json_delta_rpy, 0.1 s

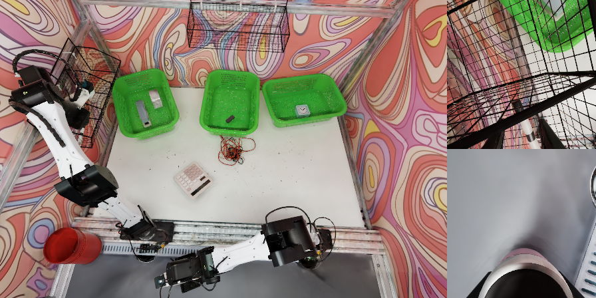R -143 153 28, -18 46 -87, 93 37 0, 60. L 309 509 313, 36 17 -92, -29 -91 -28, 32. Camera -117 13 963, 46 1 -89, 4 -100 1

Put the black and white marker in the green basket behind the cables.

{"right": {"grip": 0.20}, "left": {"position": {"x": 0.7, "y": 1.1, "z": -2.9}, "rotation": {"roll": 0.1, "pitch": 0.2, "yaw": -0.1}, "grip": 0.35}}
